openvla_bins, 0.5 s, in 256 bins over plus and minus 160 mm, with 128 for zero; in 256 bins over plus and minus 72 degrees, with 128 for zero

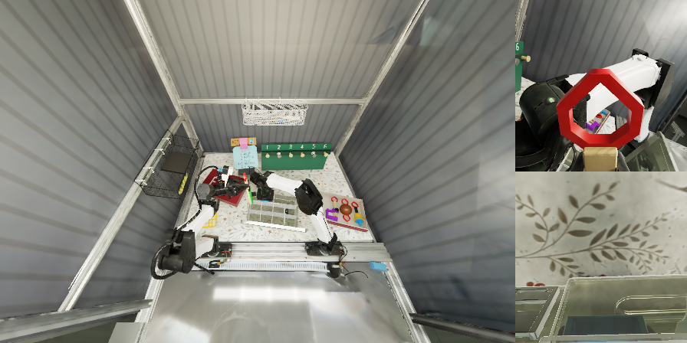R 50 188 952, 3 62 78, 99 10 -12, 46. L -55 64 696, 98 -19 -4, 6 46 -88, 18. Camera 897, -2 -61 -79

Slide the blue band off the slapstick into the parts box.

128 128 127 128 128 128 160 128 128 128 128 128 128 0
